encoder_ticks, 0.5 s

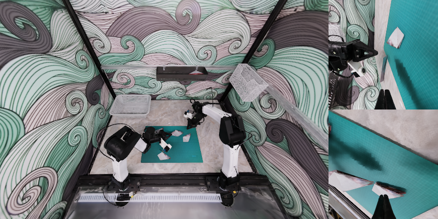R joints 14 124 96 -67 -27 -9, 363 -135 67, -18 43 -89, 32 -83 -46, 0. L joints -30 110 30 61 35 101, 303 12 76, 37 -89 -27, -11 25 -96, 1. Camera -58 59 800, 65 0 -76, 0 -100 0
2207,3464,3144,1284,1739,1948,0,1707,3305,2387,2742,2448,3197,1

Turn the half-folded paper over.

2207,3464,3144,1284,1736,1948,0,1707,3305,2386,2749,2455,3189,0
